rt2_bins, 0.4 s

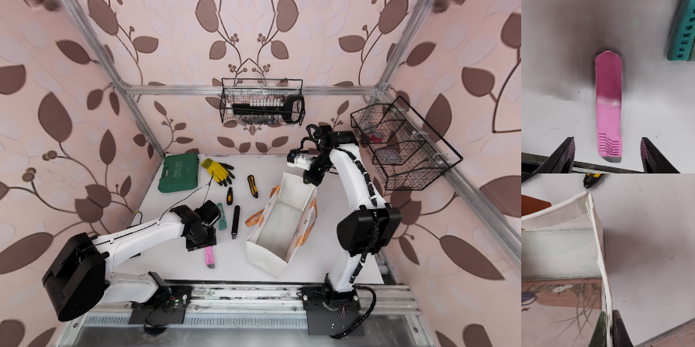R 371 -235 229, 14 21 -97, 87 -48 2, 4. L 175 174 54, -1 1 -100, 25 -97 -1, 60. Camera -53 -56 798, 63 1 -78, 1 -100 0

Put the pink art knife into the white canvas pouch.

0 128 128 128 128 128 128 255 125 130 101 130 130 128 89
